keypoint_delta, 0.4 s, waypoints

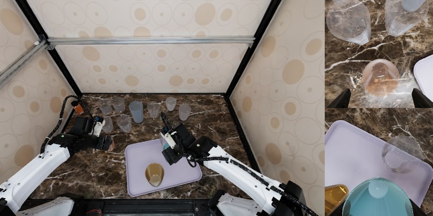R 47 655 287, -33 87 37, 76 1 65, 79. L -307 677 348, 10 87 49, 98 -1 -19, 92. Camera 798, 0 77 64, 100 -1 0

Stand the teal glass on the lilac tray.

R501505500502499504494498499 L500500500504500499495500501
